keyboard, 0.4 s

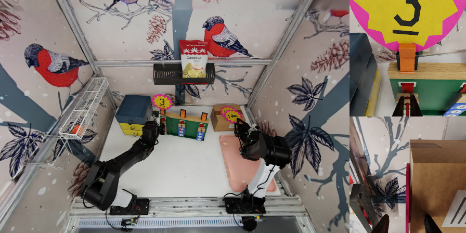R 420 763 591, -15 0 99, 0 100 0, 46. L -94 676 536, 20 27 94, 98 0 -21, 6. Camera 899, -1 77 64, 100 1 0

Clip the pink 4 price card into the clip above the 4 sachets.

R> f1 w1 x1 L> x1
